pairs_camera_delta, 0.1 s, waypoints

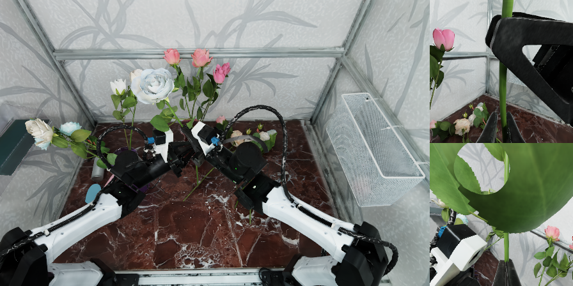R -78 -35 605, -78 -61 15, 63 -74 25, 2. L -60 6 673, 85 -50 17, 49 62 -62, 11. Camera 882, 0 -63 -78

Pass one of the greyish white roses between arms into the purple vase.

R: position x=+0 y=+1 z=-1 rotation rx=+0.0 ry=+0.0 rz=-0.1 grip=-2 | L: position x=+3 y=-5 z=-4 rotation rx=+0.3 ry=+0.1 rz=-0.5 grip=-11
